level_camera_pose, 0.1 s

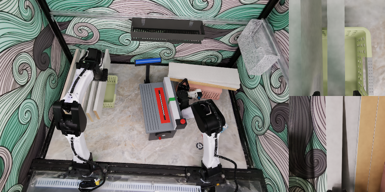R 271 864 630, 33 0 94, 0 100 0, 9. L -228 809 607, 1 89 45, 100 0 -3, 33. Camera 1000, 2 86 51, 100 -2 0
R568716407533500594500600500009 L443702402501589545600500497033

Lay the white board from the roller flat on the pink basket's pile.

R568716410533501594500600499008 L443702402501589545600500497032
